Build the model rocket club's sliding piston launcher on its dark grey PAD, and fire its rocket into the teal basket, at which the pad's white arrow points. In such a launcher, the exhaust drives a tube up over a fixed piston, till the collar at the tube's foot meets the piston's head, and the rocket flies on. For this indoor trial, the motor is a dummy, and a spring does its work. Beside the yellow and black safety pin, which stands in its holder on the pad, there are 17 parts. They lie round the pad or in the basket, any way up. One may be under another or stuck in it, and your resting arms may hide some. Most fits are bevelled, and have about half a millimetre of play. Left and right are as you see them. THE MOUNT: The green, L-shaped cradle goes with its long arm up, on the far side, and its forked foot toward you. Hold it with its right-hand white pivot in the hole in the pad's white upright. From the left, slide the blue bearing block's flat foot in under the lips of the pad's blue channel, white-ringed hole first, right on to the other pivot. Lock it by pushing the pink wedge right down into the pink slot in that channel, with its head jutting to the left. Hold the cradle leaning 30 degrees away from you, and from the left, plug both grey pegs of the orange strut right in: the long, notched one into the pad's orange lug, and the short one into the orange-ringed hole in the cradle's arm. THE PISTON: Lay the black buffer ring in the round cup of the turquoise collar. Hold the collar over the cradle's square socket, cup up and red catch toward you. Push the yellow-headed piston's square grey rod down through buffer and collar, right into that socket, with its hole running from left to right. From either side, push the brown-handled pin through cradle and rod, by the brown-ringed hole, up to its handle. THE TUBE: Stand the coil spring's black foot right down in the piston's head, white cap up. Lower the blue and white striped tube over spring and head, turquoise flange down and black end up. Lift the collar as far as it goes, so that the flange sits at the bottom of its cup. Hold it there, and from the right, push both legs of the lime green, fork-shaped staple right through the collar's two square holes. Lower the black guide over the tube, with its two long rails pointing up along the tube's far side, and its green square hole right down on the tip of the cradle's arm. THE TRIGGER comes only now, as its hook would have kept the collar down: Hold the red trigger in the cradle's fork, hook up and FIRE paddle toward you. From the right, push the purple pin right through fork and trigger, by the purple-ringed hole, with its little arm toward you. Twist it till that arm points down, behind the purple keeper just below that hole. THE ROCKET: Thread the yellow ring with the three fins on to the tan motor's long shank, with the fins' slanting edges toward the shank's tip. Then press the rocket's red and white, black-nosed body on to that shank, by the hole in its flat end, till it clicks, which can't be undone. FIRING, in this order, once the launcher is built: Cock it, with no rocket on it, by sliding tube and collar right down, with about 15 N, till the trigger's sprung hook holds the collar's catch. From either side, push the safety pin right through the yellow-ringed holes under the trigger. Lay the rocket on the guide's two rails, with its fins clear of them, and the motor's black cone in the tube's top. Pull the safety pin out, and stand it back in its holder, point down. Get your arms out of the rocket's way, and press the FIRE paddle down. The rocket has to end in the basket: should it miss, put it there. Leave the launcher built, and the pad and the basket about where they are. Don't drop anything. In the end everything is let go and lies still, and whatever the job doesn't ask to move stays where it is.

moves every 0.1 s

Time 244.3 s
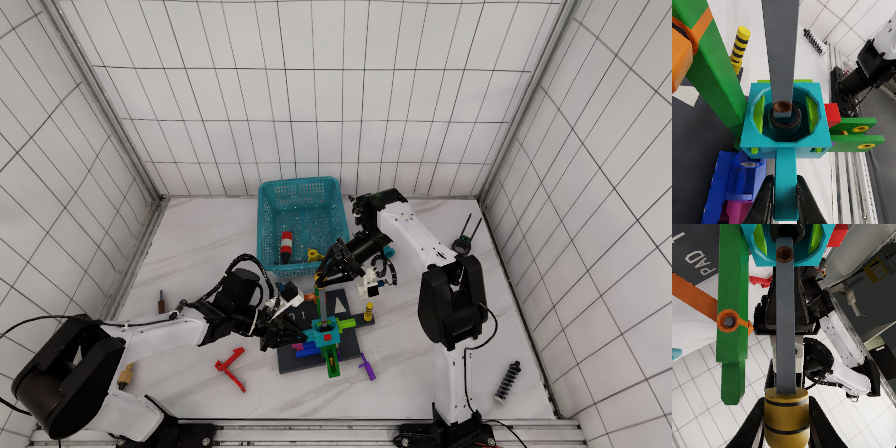C550 R490668350420542458519450415027 L484697331587547490517450415014

hold
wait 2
R499500498501500497490
R497502496501500495490
R496503496502499494490
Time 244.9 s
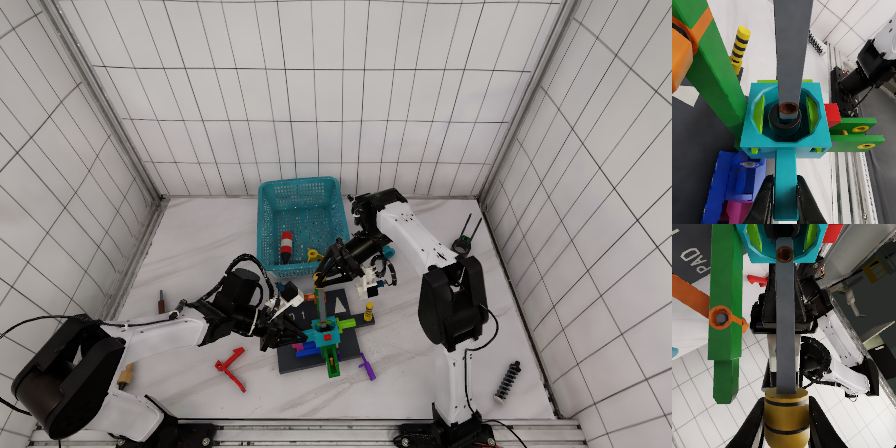C550 R489667349420542457519450415027 L484697331587547490517450415014

R497505498502500494490
R500506502502500495490
R502506504502501495490
R502506504502501496490
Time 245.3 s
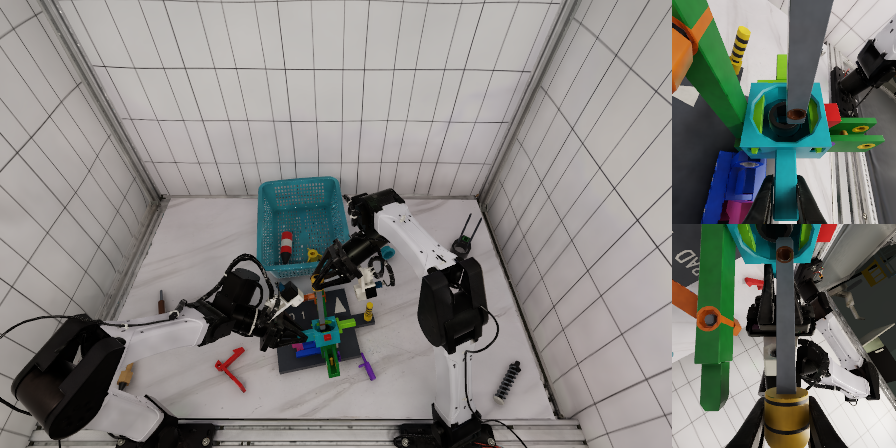C550 R488667348421544457519450416027 L484697331587547490517450415014

R502505504502501496490
R501504503502501497490
R501503502
hold
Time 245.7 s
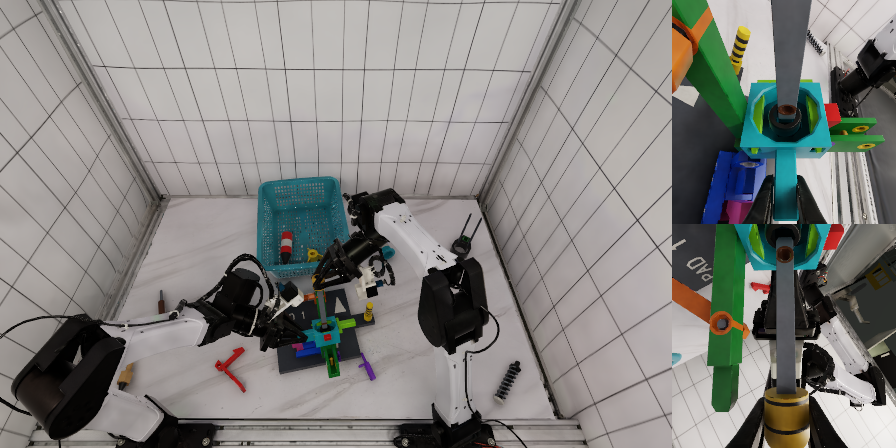C550 R489668349422547458516451415027 L484697331587547490517450415014

hold
hold
hold
hold
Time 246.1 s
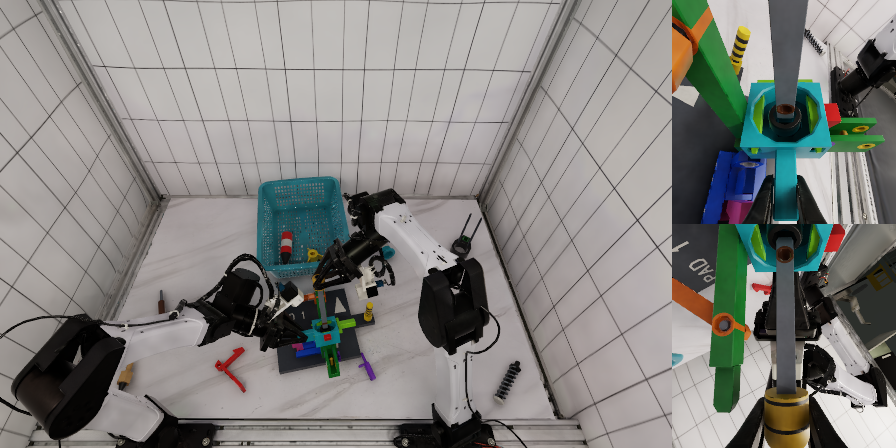C550 R489669349422547458516451414027 L484697331587547490517450415014

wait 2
R500500499
R500501499
R500502498
R500502498
hold
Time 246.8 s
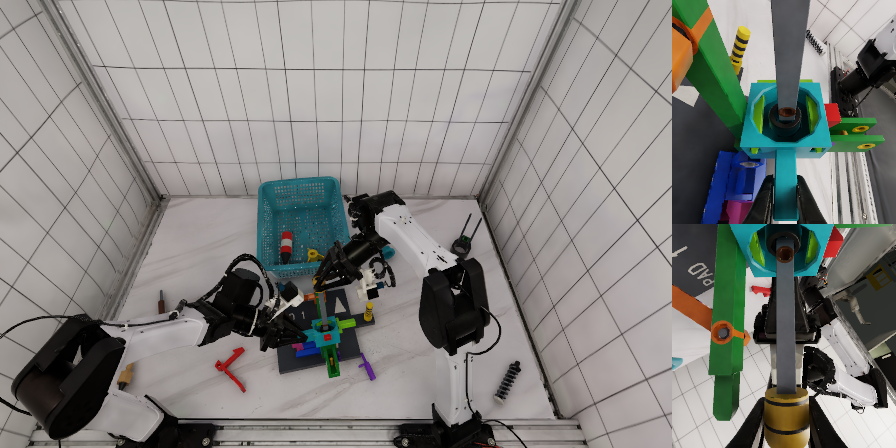C550 R489670348423547458516450415027 L484697331587547490517450415014

hold
hold
hold
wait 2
R500502498
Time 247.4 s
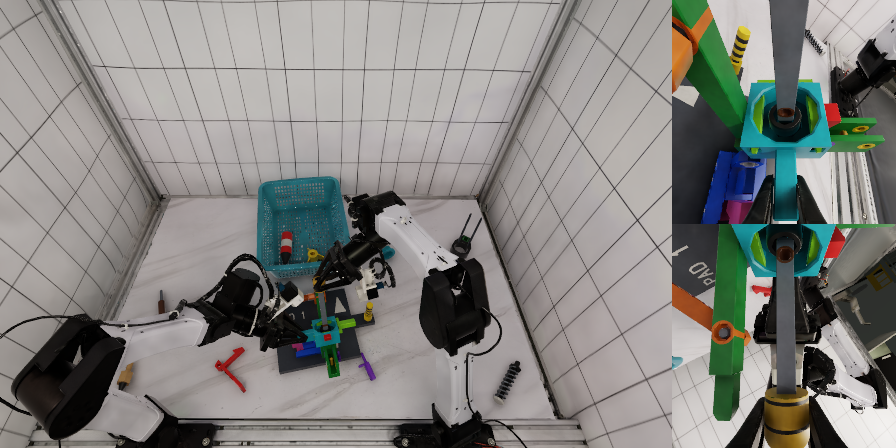C550 R489670348422547458516451414027 L484697331587547490517450415014

R500505497
R501507496
R501507497
R500504499
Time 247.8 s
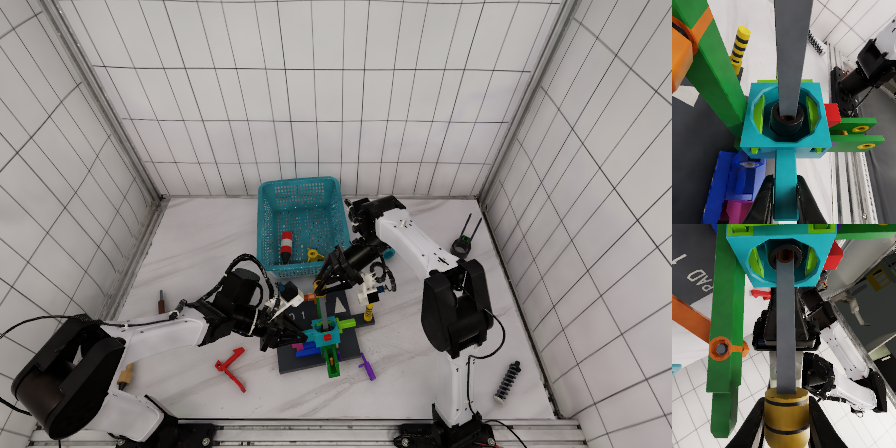C550 R489672347423547458516451415027 L484697331587547490517450415014

hold
hold
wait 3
R500501499
R500503498
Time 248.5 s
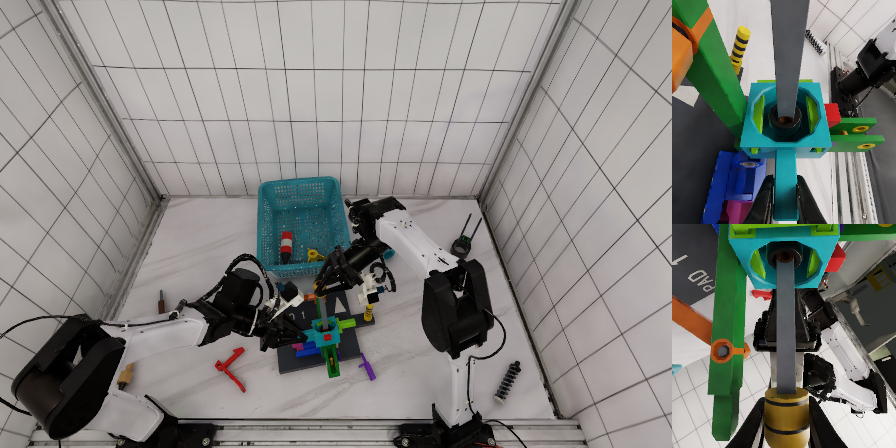C550 R489672347422547458516451414027 L484697331587547490517450415014

R500504498
R500504498
R500502499
hold
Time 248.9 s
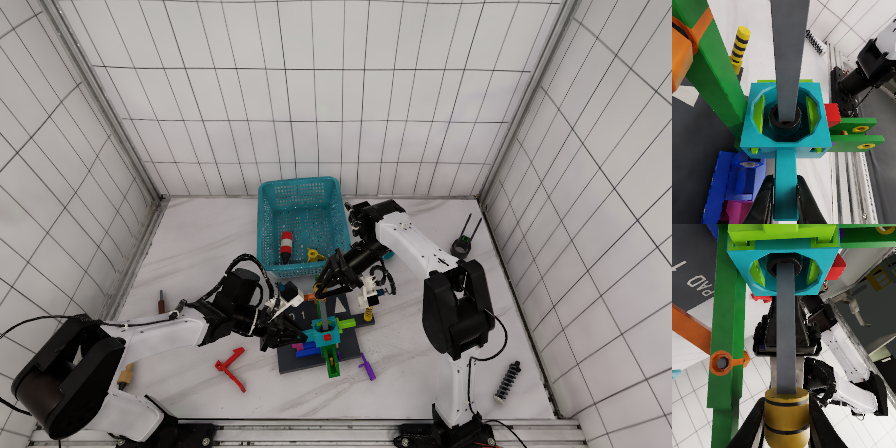C550 R490674346423547458516450415027 L484697331587547490517450415014

hold
hold
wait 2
R500500498 L500499499
R500502497 L500499498499500502490
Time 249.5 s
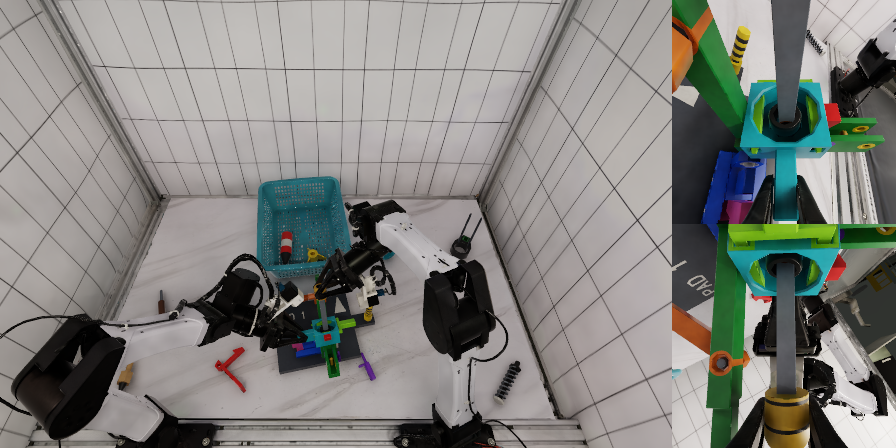C550 R490674346422547458516451414027 L484697331587547490517450415014

R500501497 L500499498
R500501498 L500499498
L500499498
L500499498
L500499498
L500499498
L500499498
L500499498
L500499498
L500498499499500501514
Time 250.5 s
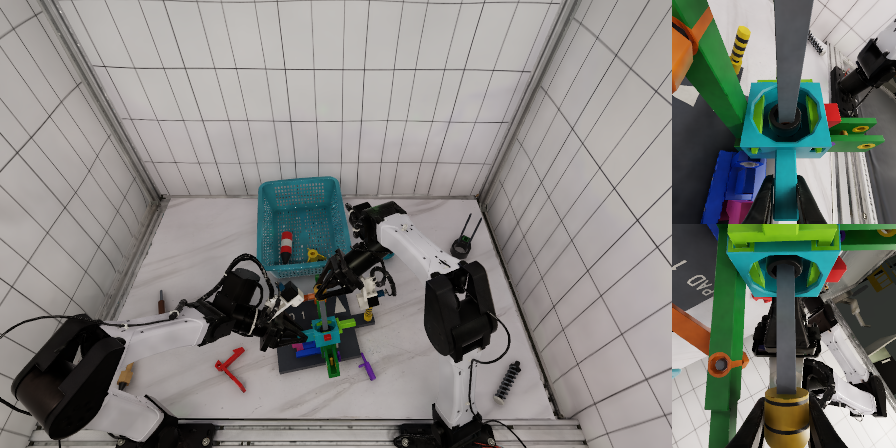C550 R490674346422547459516452414027 L484697331587548490517450415014

L499498500499500501514
L500497501500500501512
R500501499 L505487508506500496500
L509481512509501493500
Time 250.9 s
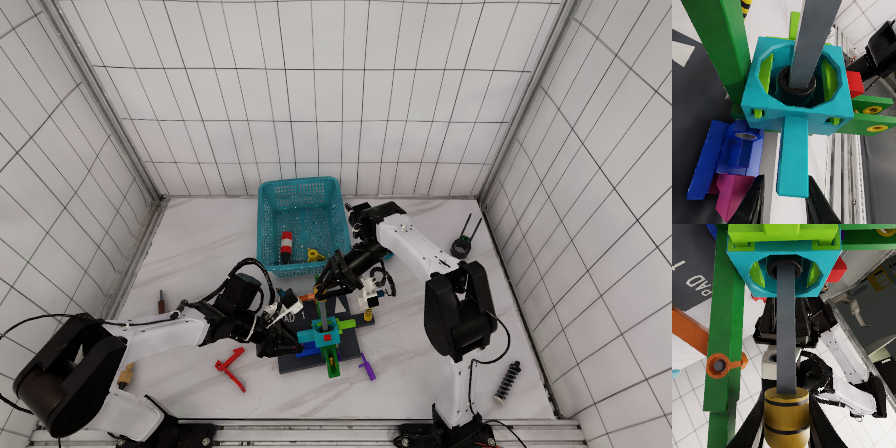C550 R490674345422547459516451414027 L481703327583554485523443421027

L510479514511501491500
L511478514511501491500
L511478514511501491500
L510480513510501492500
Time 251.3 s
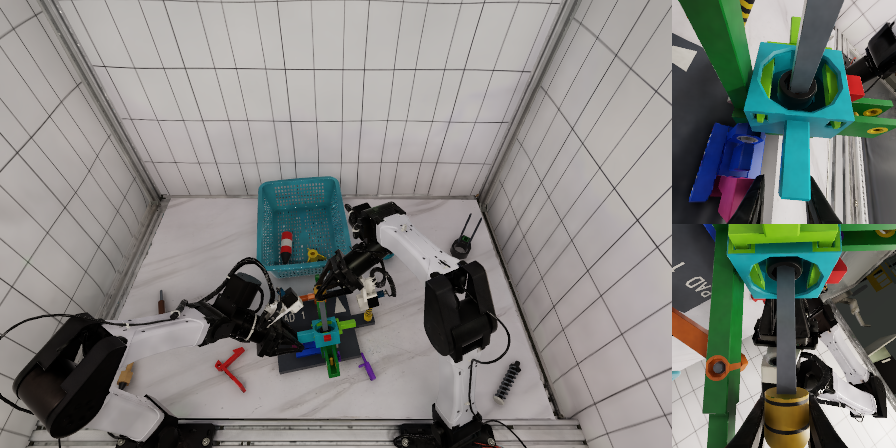C550 R490674345422547458516451414027 L481702328584553486522444420027

L509481511509501492500
L508483509507501493500
L506486507506501495500
L504490504503501497500
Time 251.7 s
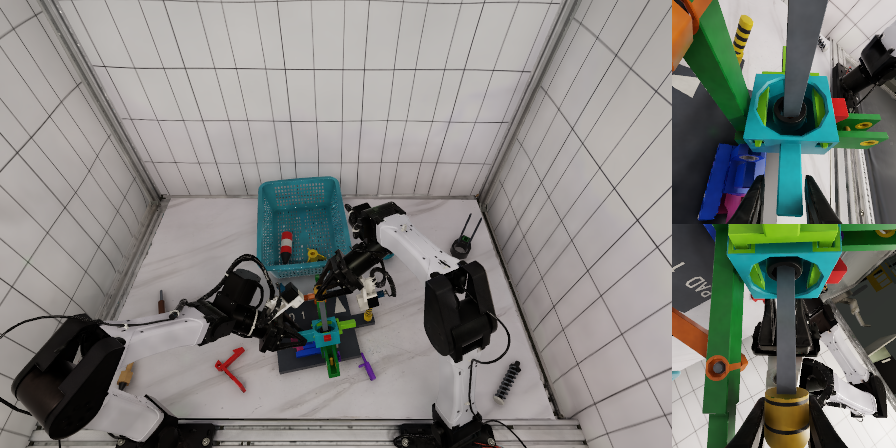C550 R490674345422547458516451414027 L483698330586549489519449416027

L501495501
hold
L499502499
L499503499
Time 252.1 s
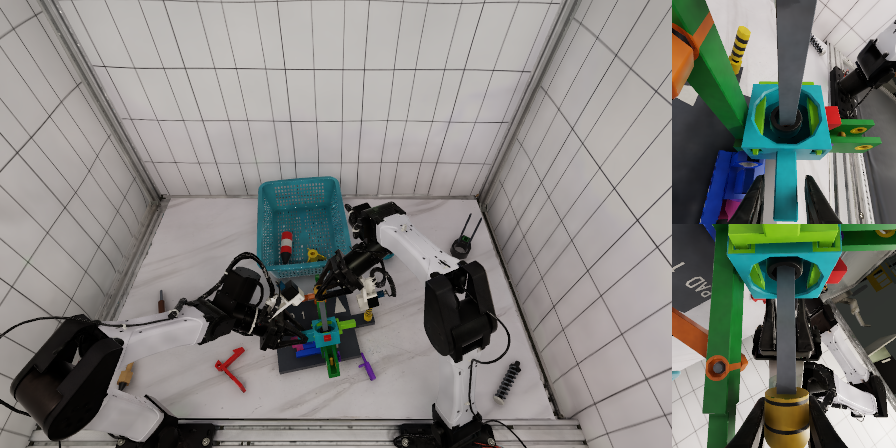C550 R490674345422547458516451414027 L484697331587548489518449416027

L499503499
L499503499
L499503499
L499503499
L499503499
L499502499
hold
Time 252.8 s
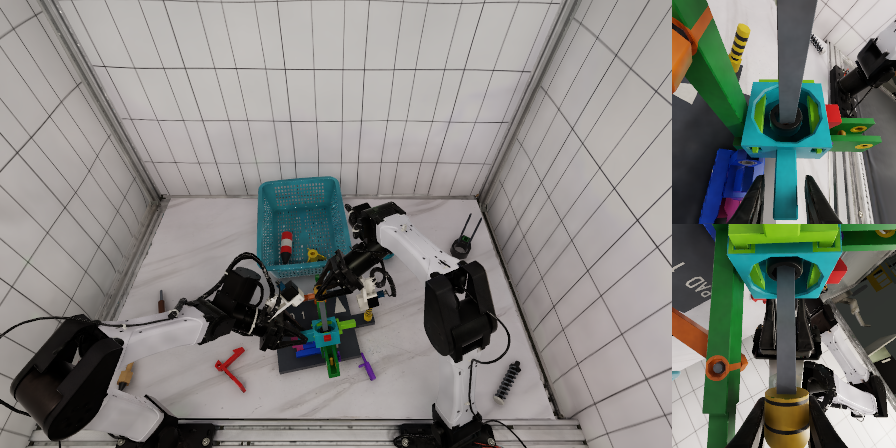C550 R490674345422547458516451414027 L484697330587549489518449416027

hold
R500501499
R501503498
R501504498
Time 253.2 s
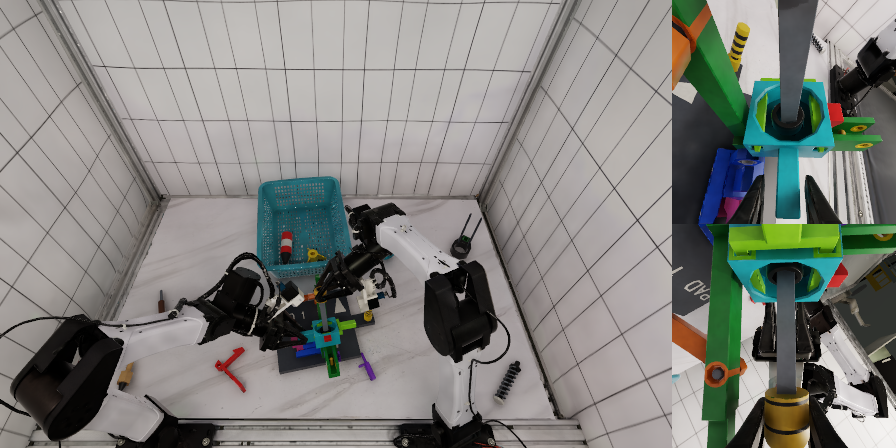C550 R490675345423547458516450415027 L484697330587549489518449416027

R500503499
hold
hold
R500497500
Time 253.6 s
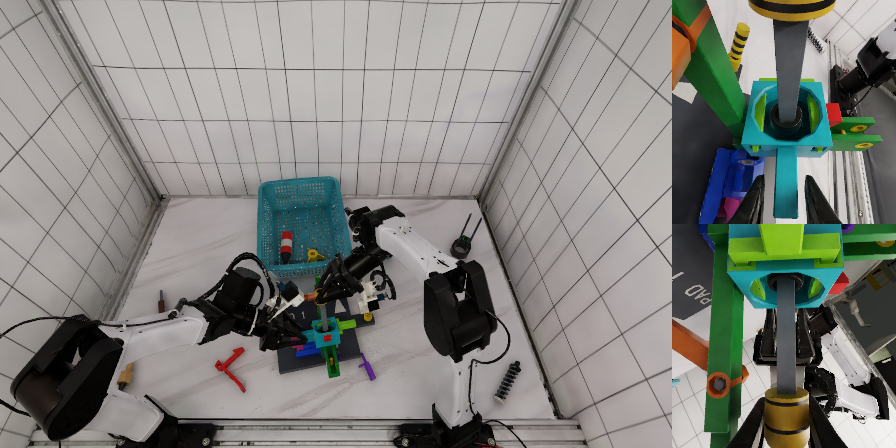C550 R490676344423547458516449415027 L484697330587549489518449416027

R500497500
R500497500
R500497500
hold
hold
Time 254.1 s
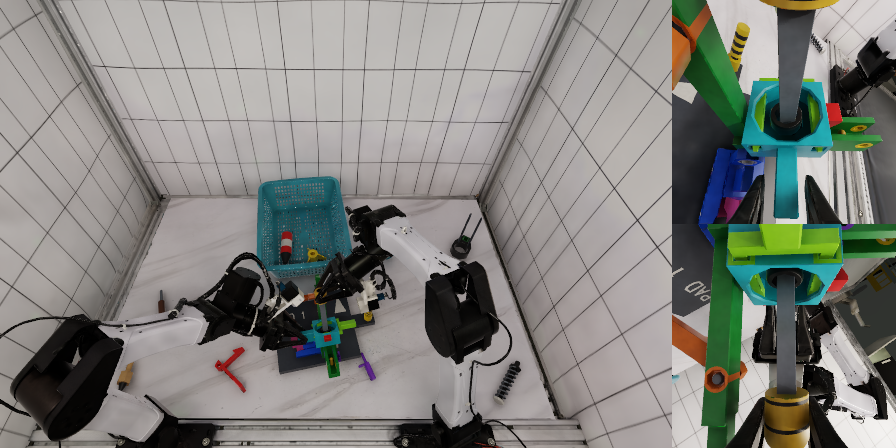C550 R490675344422547458516451414027 L484697330587549489518449416027

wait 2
R500503499
R500505497
R501508496
R501507497
R501508497
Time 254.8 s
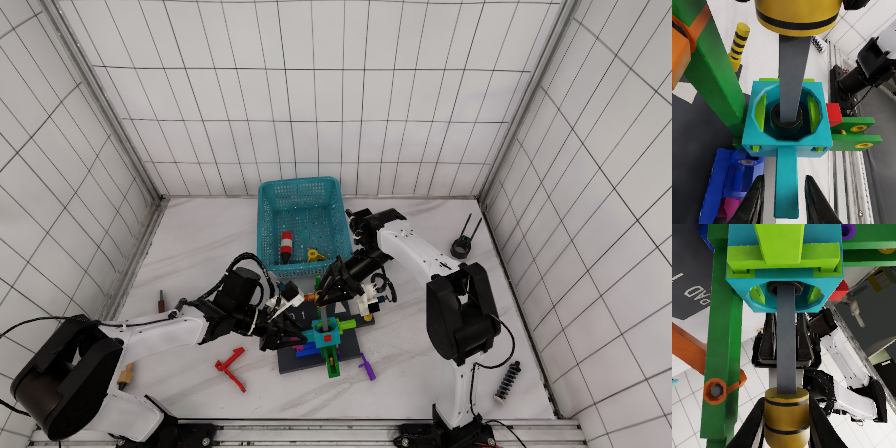C550 R490677343422547458516451414027 L484697330587549489518449416027

R500508497
R500509496
R500507497
R500507497
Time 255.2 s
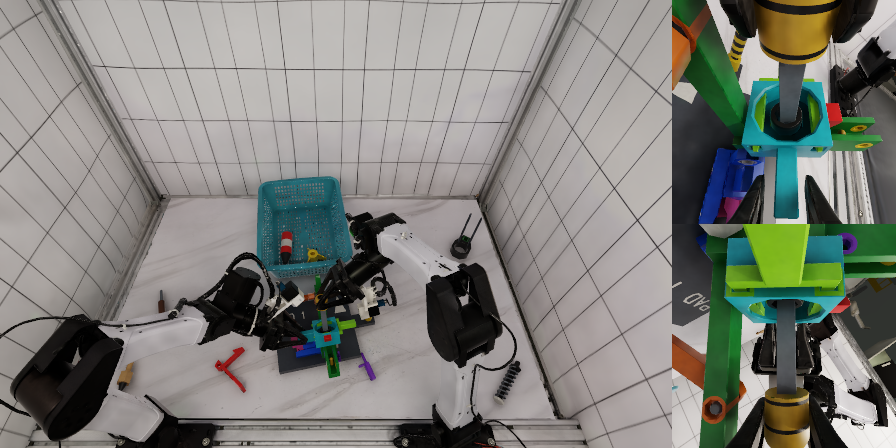C550 R490679342422547458516451414027 L484697330587549489518449416027

R501508497
R501509496
R501508497
R500505498
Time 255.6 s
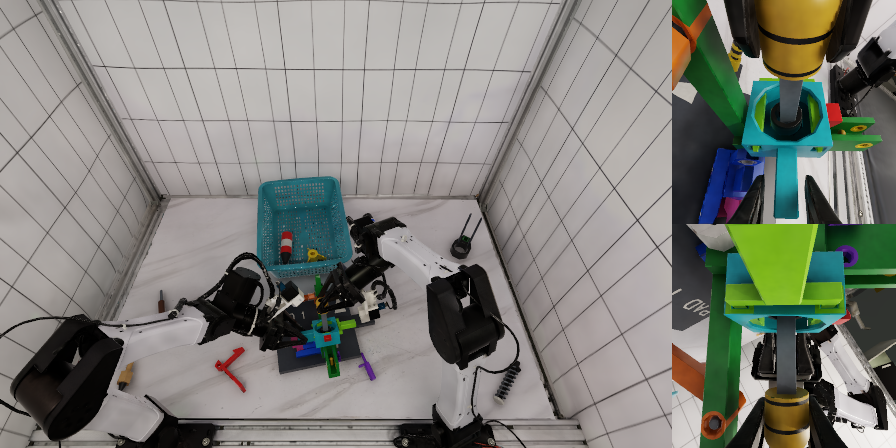C550 R491681341422547459516451414027 L484697330587549489518449416027

R500503499
R500504499
R500504499
R500503499
R500503499
R500503499
R500503499
R500503499
R500503499
R500503499
R500501499500500500514
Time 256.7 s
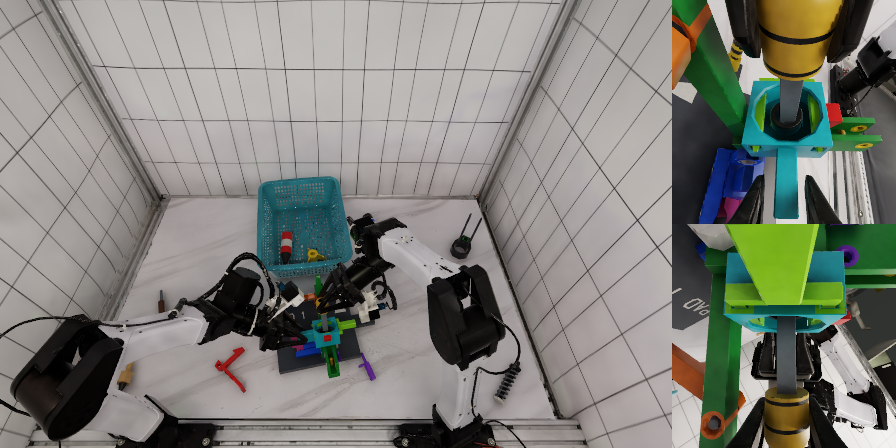C550 R491681341422547459516451414028 L484697330587549489518449416027

R500500500500500500514
R508494505500500500511 L488494501
R517486513 L475488503501500500500
R525481518 L466482506500499500500
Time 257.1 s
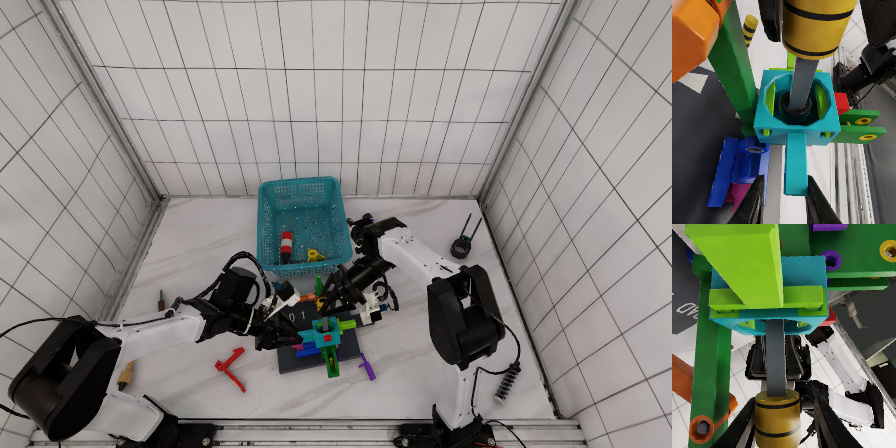C550 R491680340423547457517449415040 L481698331586550489520448417027

R530480521 L463474508501500500500
R523489514 L471475518498498504505
R514497508 L477479525494497509505
R507502504 L486487519492497508500
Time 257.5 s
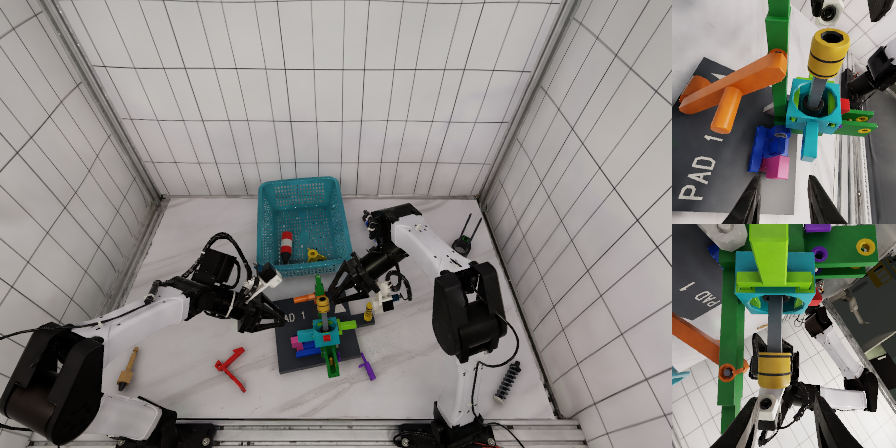C550 R498675344421545459516450415040 L471691340584554494527449418031

R504503505 L482499520489494512500
R503503507503499499500 L476507521487491515500
R503503508503499499500 L480505518490492512500
R503503508 L476505521491490513505
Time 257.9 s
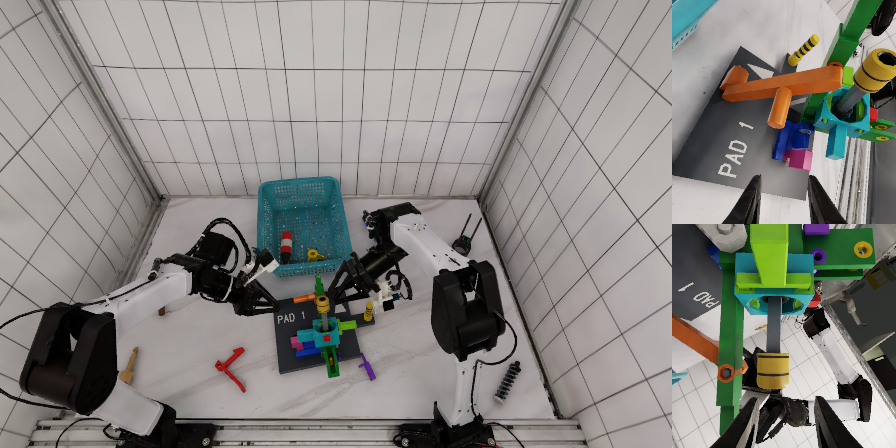C550 R498675344422546458517450415040 L465692348578562495539445426032

R503503505 L472507520489489514505
R502502502 L476505518491490512500
R502501501 L472506520491489512500
L469508518489487513500
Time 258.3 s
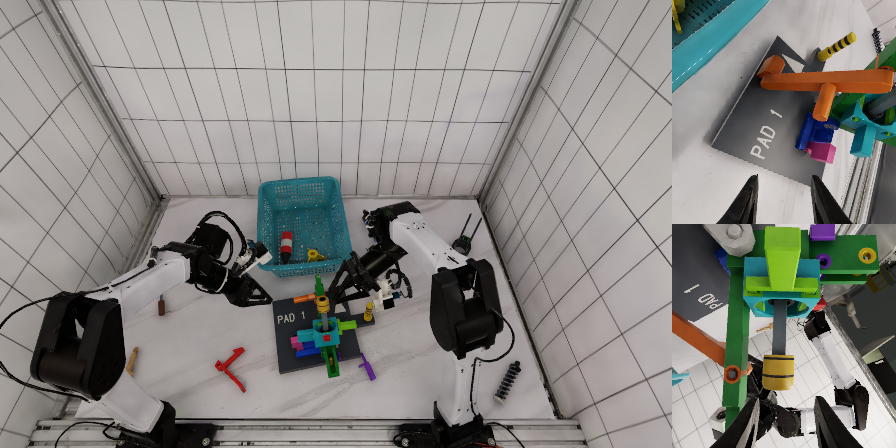C550 R499675345422547458517451414040 L458695354571570497552445435035

L474506515490489511500
L470507516490487512500
L467508515489486513500
L471506513490488511500
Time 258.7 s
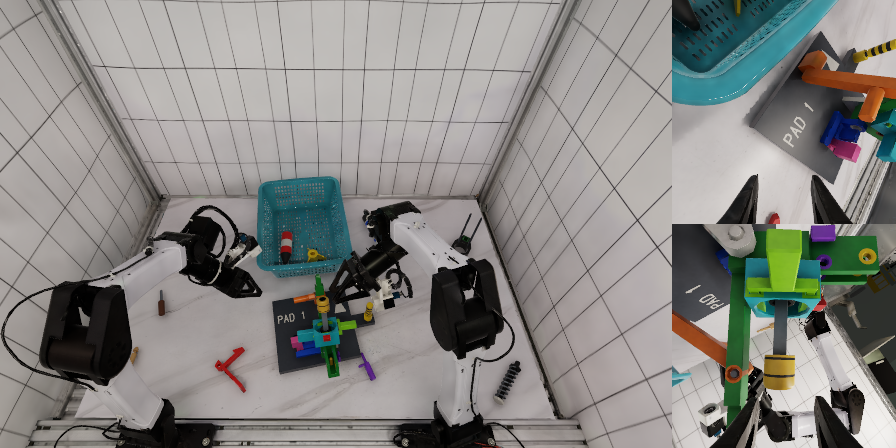C550 R499675345422547458517451414040 L449698361563577500565447446035

L467507513489486512500
L464508511488486513500
L469506509490488511500
L465507509489486511500
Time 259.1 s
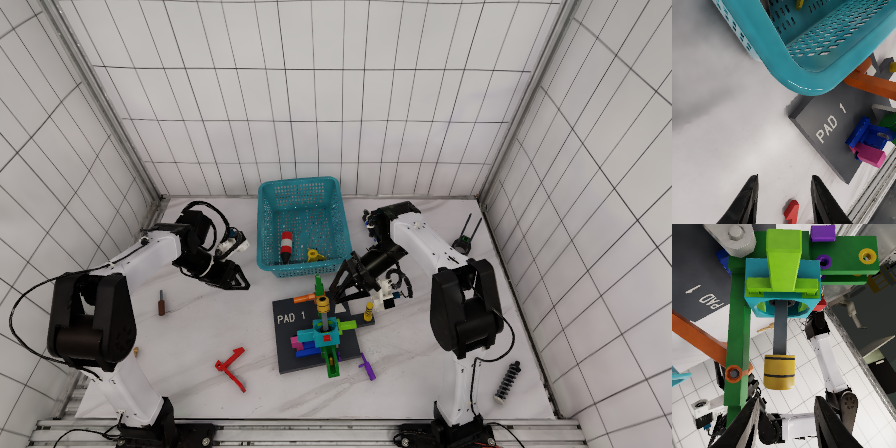C550 R499675345422547458517451414040 L441700365556583500575450457035

L462508507488485512500
L467506506489487510500
L463507505489486511500
L460507503488486512500
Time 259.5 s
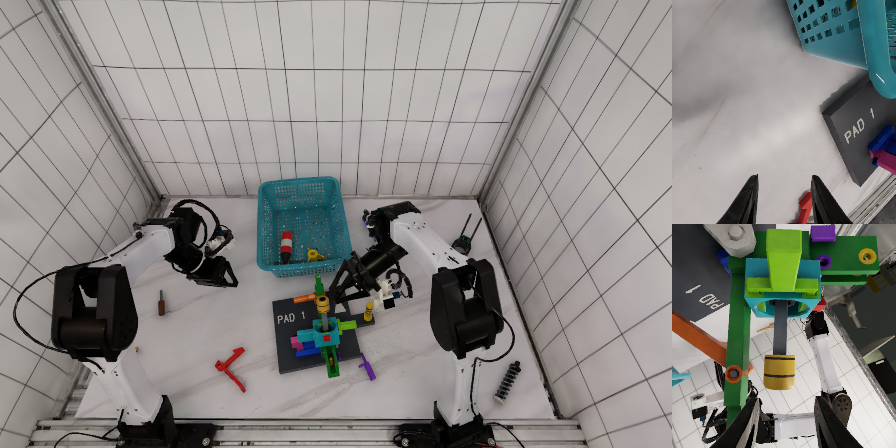C550 R499675345422547458517451414040 L430704369547588500585455472035

L465505501489487511500
L461506501488486512500
L459507498487485512500
L464505498488487510500
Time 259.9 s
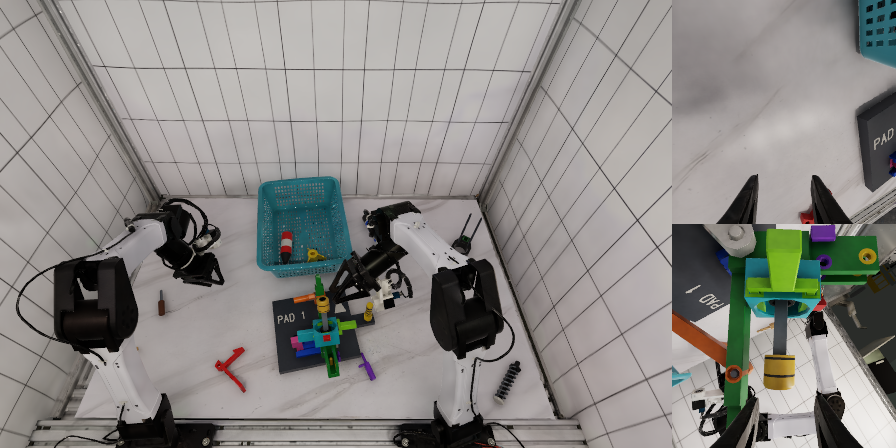C550 R499675345422547458517451414040 L420706371539592498591461484035

L460506496487486511500
L458505493486486512500
L463503493488487511500
L460504490487486511500
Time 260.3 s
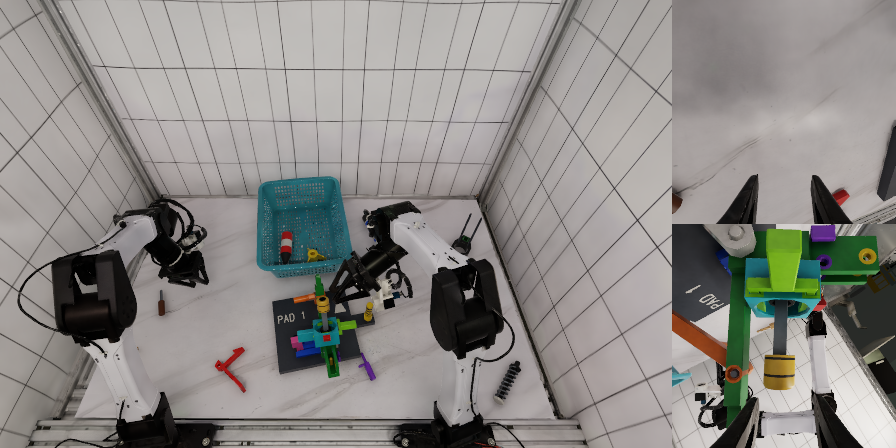C550 R499675345422547458517451414040 L407709372529595494596471500035

L458504488486486512500
L462503489487487510500
L459503487486487511500
L461502484486487511500
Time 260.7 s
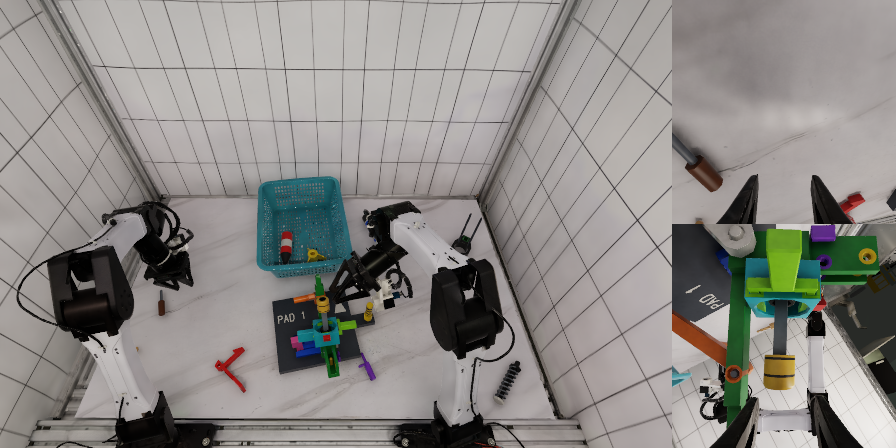C550 R499675345422547458517451414040 L396711371522597489597480514035

L462501484486488511500
L474500485488491508500
L478499485489492507500
L481498485490493506500
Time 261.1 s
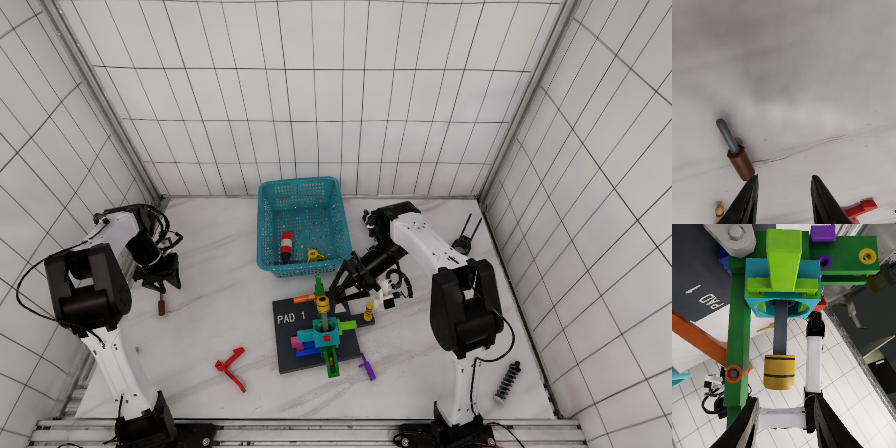C550 R499675345422547458517451414040 L388712369516597483597488522035

L480498485490492505500
L481498486491493505500
L484498487491494504500
L487498487492495504500
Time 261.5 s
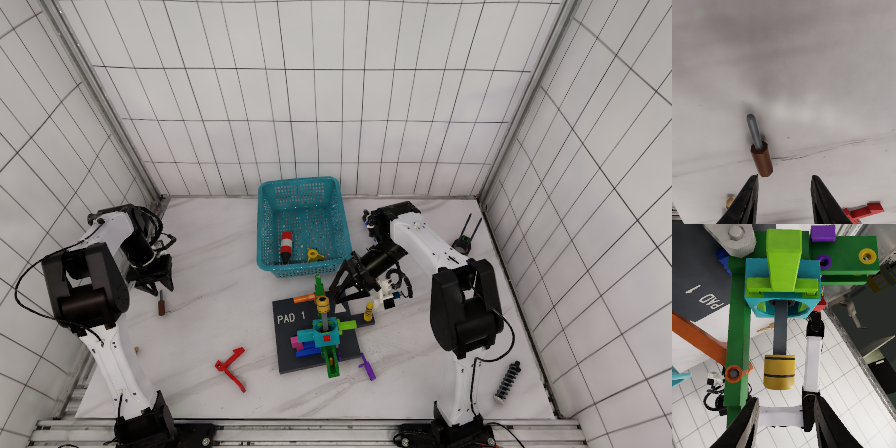C550 R499675345422547458517451414040 L383713368513597480596493527035

L487497488492495504500
L487497487492494504500
L487497488492494504500
L490497489493495503500
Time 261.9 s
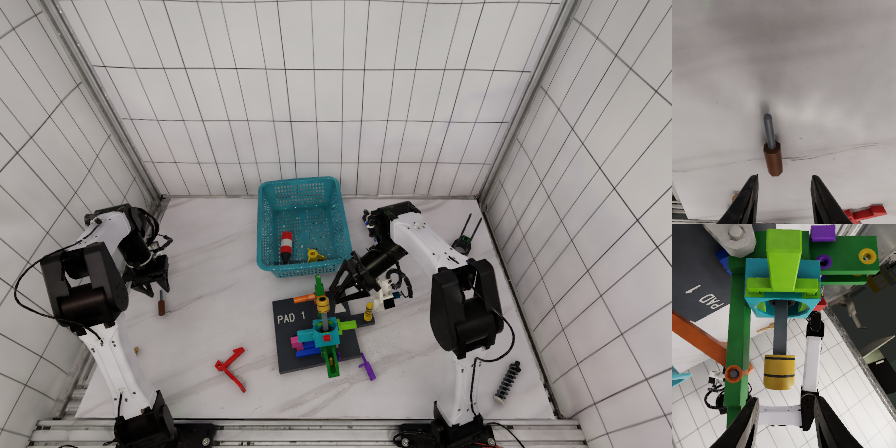C550 R499675345422547458517451414040 L380713367512597478595496530035

L493497489494496502500
L495496490494497501500
L496496490494497501500
L497496490494498501500
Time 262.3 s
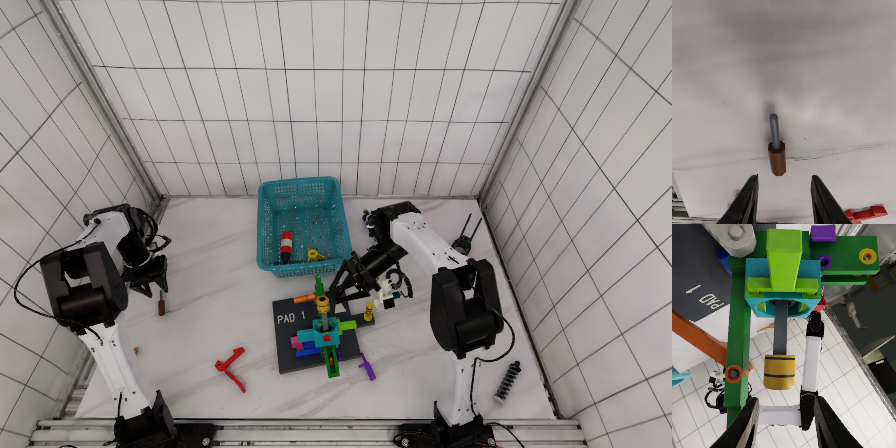C550 R499675345422547458517451414040 L379713367511597478595496531035

L497496490495498501500
L497497492495498501500
L498498494497498501500
L499499497
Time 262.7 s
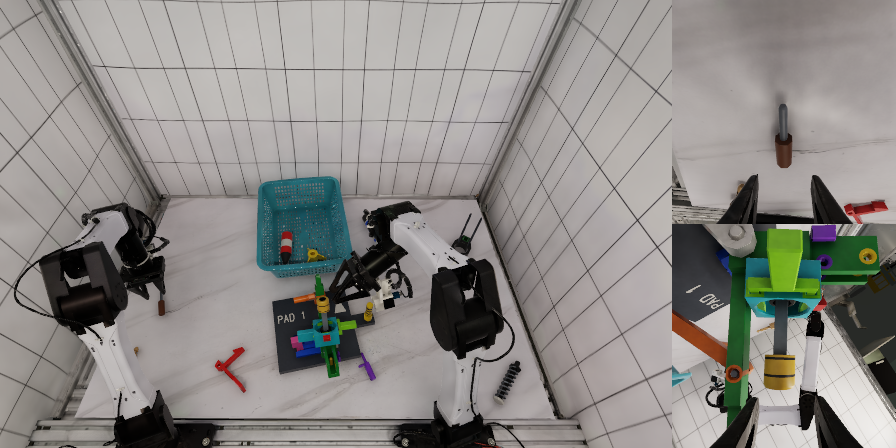C550 R499675345422547458517451414040 L378712365511596474594498533035

L501500498
hold
hold
hold
L501509497500499500500
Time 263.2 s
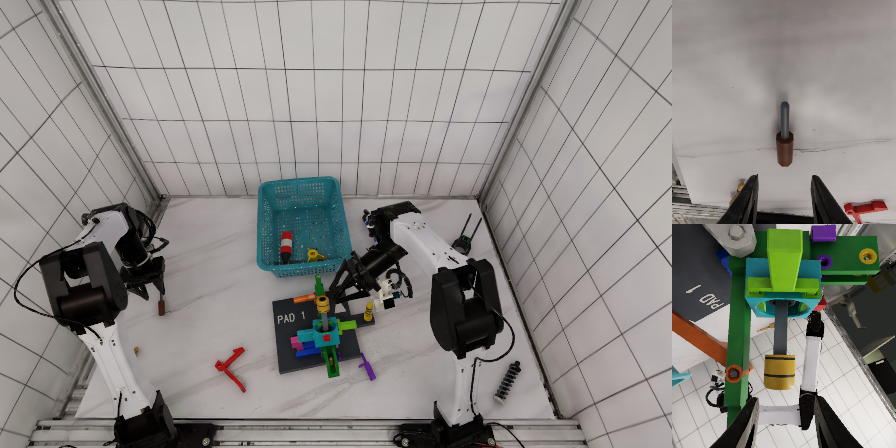C550 R499675345422547458517451414040 L378712364511596473594499534035

L501516495500498500500
L501521493500497500500
L500516498
L498513502503498501500
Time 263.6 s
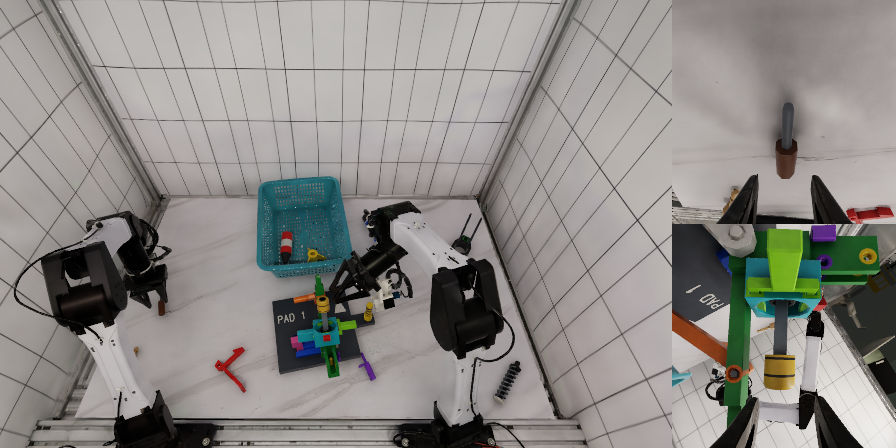C550 R499675345422547458517451414040 L379717361512595470593499536035

L498511504504499501500
L499511502503499500500
L499511501
L499509502
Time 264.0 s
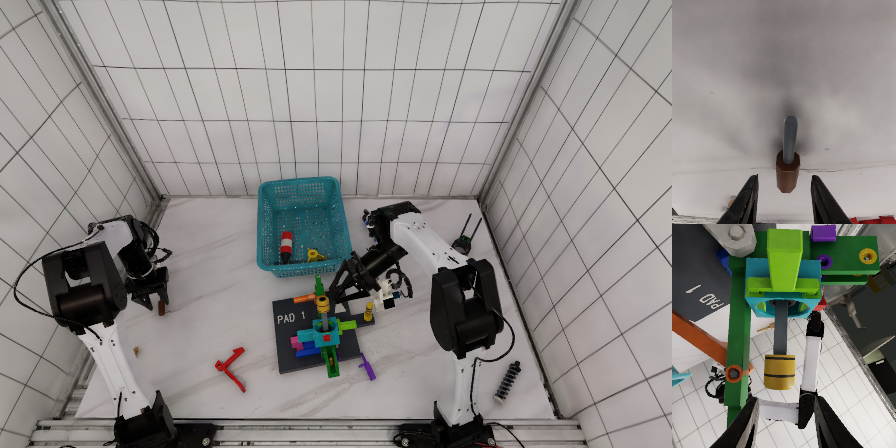C550 R499675345422547458517451414040 L379720361512595471593499536035

L500510502
L501511501
L501510501
L500508502
